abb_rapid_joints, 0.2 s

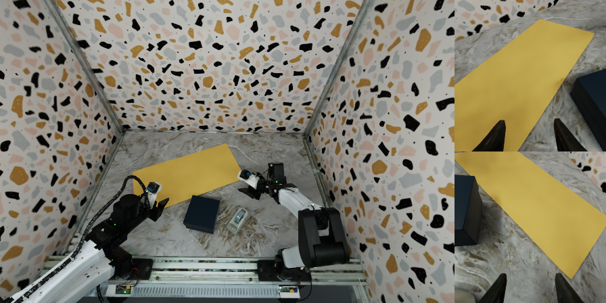R joints 6 83 40 -6 -45 -52, 319 -151 108, 39 74 -54, 92 -34 18, 50. L joints -28 34 17 -13 -4 5, 238 189 132, 79 -36 -49, -46 -88 -9, 50. Camera -125 -69 879, 63 -1 -77, 0 -100 2
T_ROB_R: MoveAbsJ [5.9,82.9,39.8,-6.2,-44.6,-51.5], vmax, fine, tool0;
T_ROB_R: g_MoveTo 50.2;
T_ROB_L: MoveAbsJ [-28.4,34.5,17.2,-12.5,-3.9,4.7], vmax, fine, tool0;
T_ROB_L: g_MoveTo 50.4;

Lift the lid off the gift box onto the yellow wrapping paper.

T_ROB_R: MoveAbsJ [13.6,93.5,57.2,-38.6,-47.7,-75.0], vmax, fine, tool0;
T_ROB_L: MoveAbsJ [-39.8,36.2,22.9,-27.1,1.0,5.6], vmax, fine, tool0;
T_ROB_L: g_MoveTo 49.5;
